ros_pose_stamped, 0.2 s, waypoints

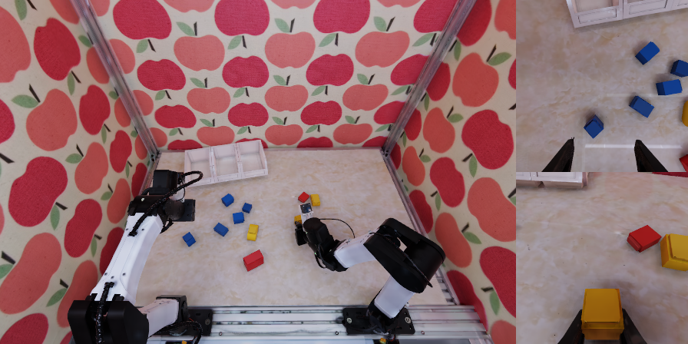R 324 -105 34, 81 23 -54, 27 -96 0, 31. L 294 301 185, 49 -1 -87, -1 -100 0, 56. Camera -126 43 883, 64 2 -77, 0 -100 -2
right_pose: {position: {x: 0.3240, y: -0.1052, z: 0.0338}, orientation: {x: -0.870, y: -0.122, z: -0.474, w: 0.065}}
right_gripper: {position: 0.0308}
left_pose: {position: {x: 0.2941, y: 0.3007, z: 0.1855}, orientation: {x: 0.968, y: -0.005, z: 0.251, w: 0.002}}
left_gripper: {position: 0.0556}

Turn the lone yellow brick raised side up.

right_pose: {position: {x: 0.3239, y: -0.1060, z: 0.0337}, orientation: {x: -0.871, y: -0.122, z: -0.471, w: 0.063}}
right_gripper: {position: 0.0190}
left_pose: {position: {x: 0.2942, y: 0.3007, z: 0.1855}, orientation: {x: 0.968, y: -0.005, z: 0.252, w: 0.002}}
left_gripper: {position: 0.0560}
